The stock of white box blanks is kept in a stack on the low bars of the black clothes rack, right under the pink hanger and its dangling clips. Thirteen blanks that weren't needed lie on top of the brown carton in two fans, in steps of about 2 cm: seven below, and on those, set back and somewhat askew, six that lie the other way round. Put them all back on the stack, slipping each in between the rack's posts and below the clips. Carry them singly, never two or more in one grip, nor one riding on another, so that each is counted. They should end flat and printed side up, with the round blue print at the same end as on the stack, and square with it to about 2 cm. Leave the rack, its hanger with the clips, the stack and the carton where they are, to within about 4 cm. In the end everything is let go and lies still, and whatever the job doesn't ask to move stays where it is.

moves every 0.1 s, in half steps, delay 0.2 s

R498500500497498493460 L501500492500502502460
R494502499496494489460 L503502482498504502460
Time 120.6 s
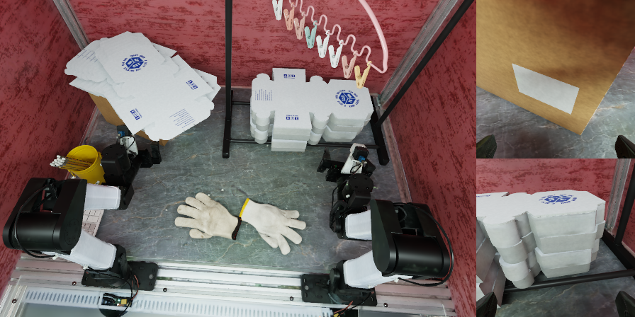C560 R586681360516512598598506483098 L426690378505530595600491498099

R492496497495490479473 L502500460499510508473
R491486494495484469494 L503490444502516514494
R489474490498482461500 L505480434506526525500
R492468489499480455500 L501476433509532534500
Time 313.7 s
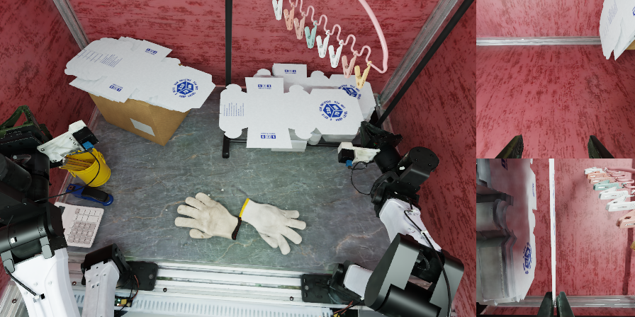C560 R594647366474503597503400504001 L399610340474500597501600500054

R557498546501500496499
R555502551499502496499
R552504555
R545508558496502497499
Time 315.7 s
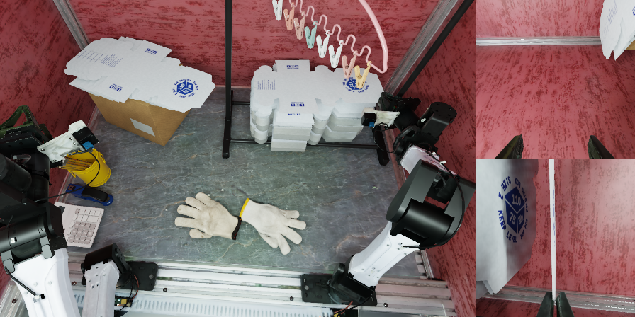C560 R616653396477512597498401512001 L399610340474500597501600500054

R495510503494500501499
R493508503
R493506503
R494508501
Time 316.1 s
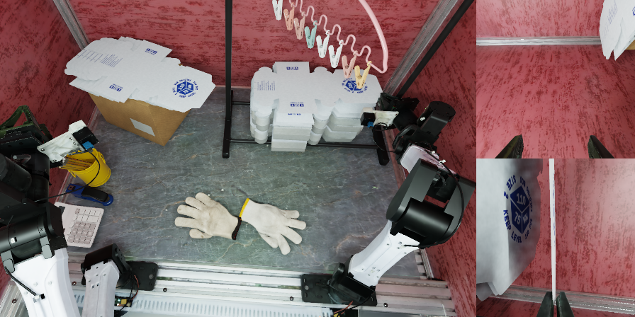C560 R616654397478514597498401514001 L399610340474500597501600500054

R496506499
hold
hold
hold
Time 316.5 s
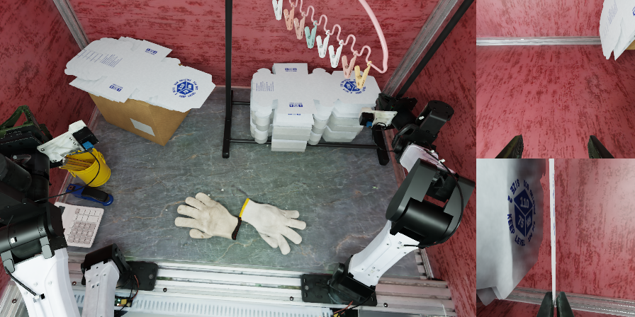C560 R615655397477516596499401516001 L399610340474500597501600500054

hold
hold
R500498500502500500540
R500498500502500500540
R500498500502500500539
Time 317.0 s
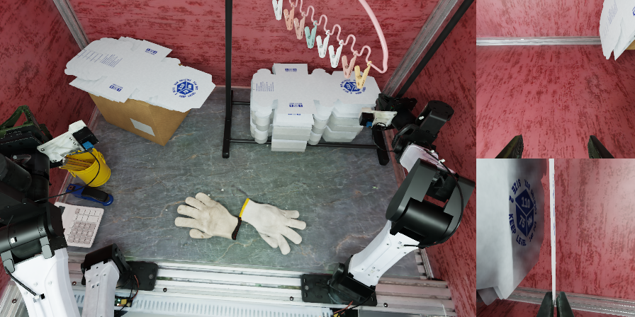C560 R615655397477516596499401516014 L399610340474500597501600500054

R500498500502500500514
R500498500500500500508
hold
hold
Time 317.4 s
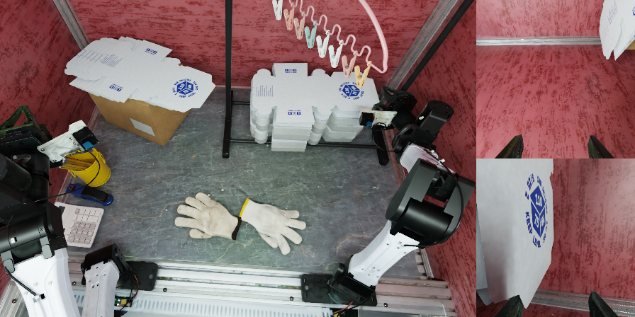C560 R615655397477516596498401516053 L399610340474500597501600500054

hold
R498514500483502505500
R496530497468502509500
R494534497454502511500
R491536492446502510500
R491524491444500505500
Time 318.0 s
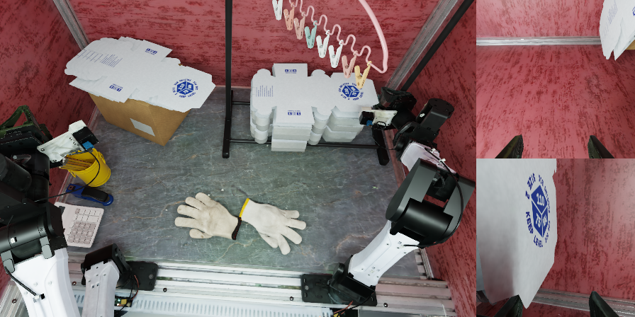C560 R616657397478524595502403525053 L399610340474500597501600500054

R492520487443498501500
R497512481456496499500
R502512474468496499500
R505514454486496500500
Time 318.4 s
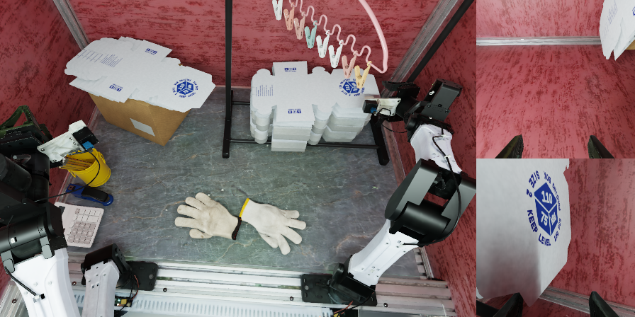C560 R616651399479541589501409542053 L399610340474500597501600500054

R511500445500496500500
R512480435512498500500
R507448432523500498500
R483428445529502497500
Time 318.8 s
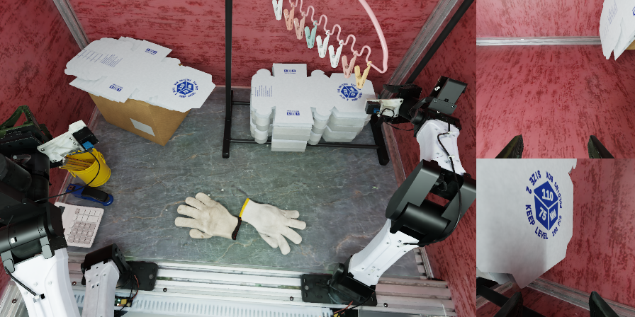C560 R618656393479547586502412548053 L399610340474500597501600500054

R465426454531502497500
R443442465527506498500
R434458469522508500500
R418470479520510501500
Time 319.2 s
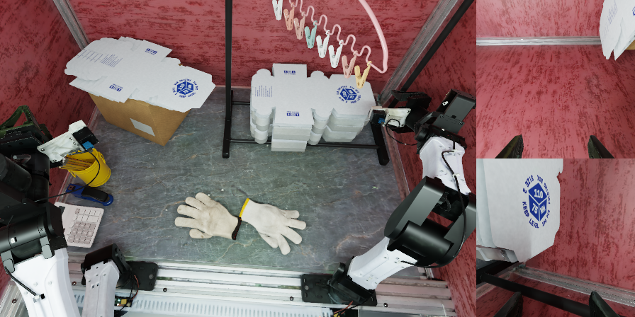C560 R616649385483537591502407537053 L399610340474500597501600500054

R418474481518512501500
R422478483516514501500
R425478486514516500500
R427480486514518500500
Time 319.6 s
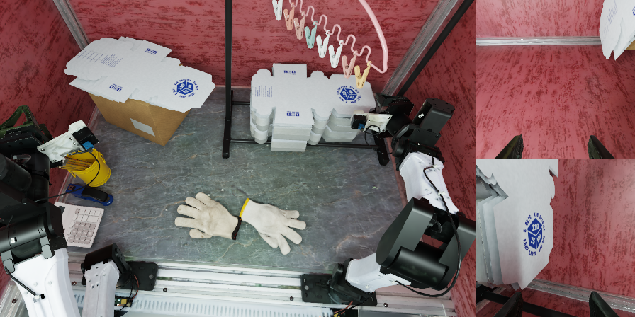C560 R600648382484531594503405532053 L399610340474500597501600500054

R428484484514518500500
R430486485514518500500
R433486485514520500500
R435484486514520500500
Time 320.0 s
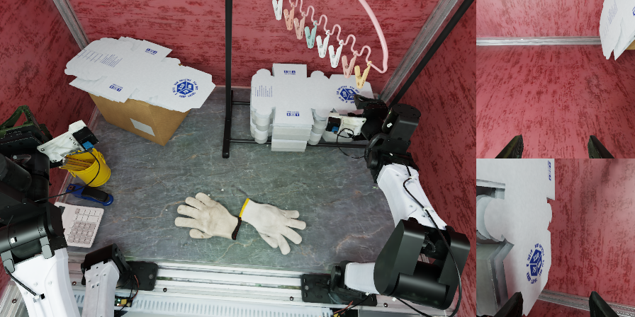C560 R584648380487527595504404528053 L399610340474500597501600500054

R436484484514520500500
R438484484516520503500
R438484484516520503500
R438486484516520503500
